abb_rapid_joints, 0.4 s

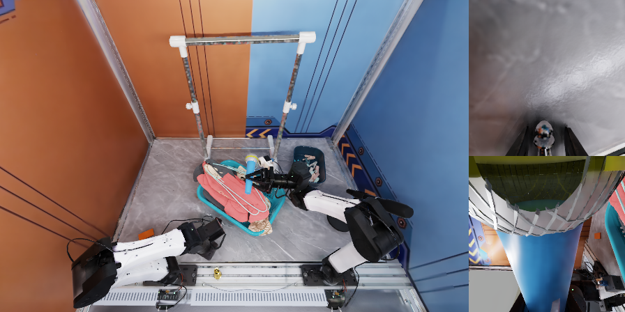R joints 27 90 44 51 -60 93, 281 3 255, 5 100 2, 1 2 -100, 28. L joints -59 61 25 -44 -4 -28, 97 170 14, 15 -10 -98, -51 -86 1, 35. Camera -127 57 878, 64 0 -76, 0 -100 0
T_ROB_R: MoveAbsJ [27.1,90.4,43.7,50.7,-60.2,93.4], vmax, fine, tool0;
T_ROB_R: g_MoveTo 28.1;
T_ROB_L: MoveAbsJ [-58.9,60.8,24.9,-44.4,-4.4,-27.8], vmax, fine, tool0;
T_ROB_L: g_MoveTo 34.8;

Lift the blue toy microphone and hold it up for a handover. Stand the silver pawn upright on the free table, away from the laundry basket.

T_ROB_R: g_MoveTo 0.0;
T_ROB_L: MoveAbsJ [-59.2,60.9,25.1,-44.3,-5.8,-28.9], vmax, fine, tool0;
T_ROB_L: g_MoveTo 17.0;
